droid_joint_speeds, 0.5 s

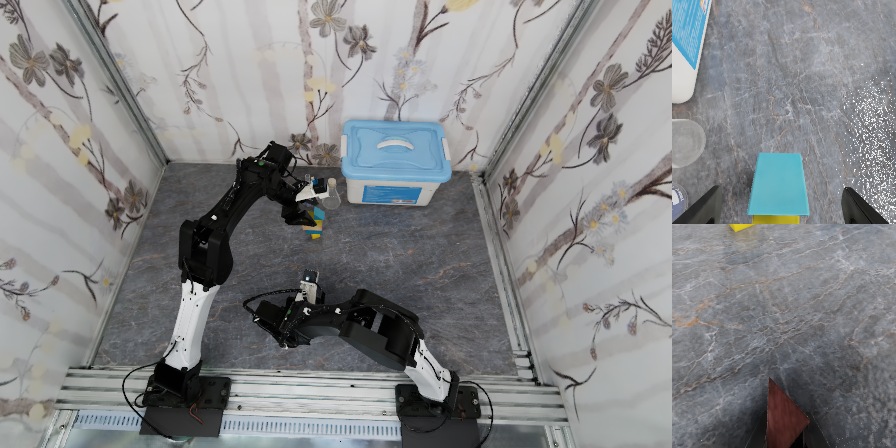R joints 69 123 72 -30 49 76, 258 19 14, 74 -18 -65, -21 -98 2, 19. L joints -19 141 134 -66 42 63, 468 27 129, -2 -68 -74, -100 0 2, 73. Camera -112 -39 974, 54 0 -84, 3 -100 2

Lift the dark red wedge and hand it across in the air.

[-0.08, -0.42, -0.45, 0.58, -0.25, -0.60, 0.93, 0.04, 0.00, 0.10, -0.15, 0.01, 0.06, 0.21]
